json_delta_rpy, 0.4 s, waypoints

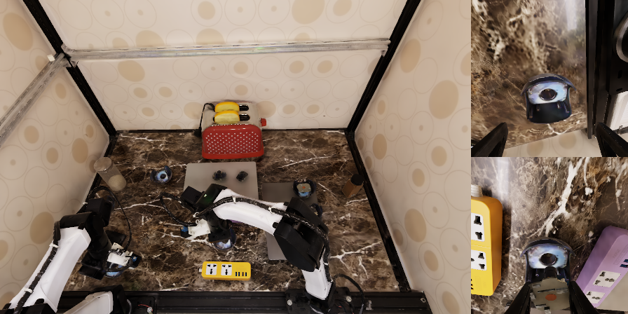R 202 -6 83, 2 0 -100, 99 14 2, 38. L 133 348 86, -8 17 -98, -95 28 13, 92. Camera -110 -72 903, 61 0 -79, -4 -100 -3

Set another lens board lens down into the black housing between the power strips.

{"right": {"position": {"x": -2.5, "y": 0.1, "z": -19.0}, "rotation": {"roll": -0.4, "pitch": 0.6, "yaw": -1.4}, "grip": 0.29}, "left": {"position": {"x": -0.2, "y": 0.0, "z": 0.0}, "grip": 1.00}}
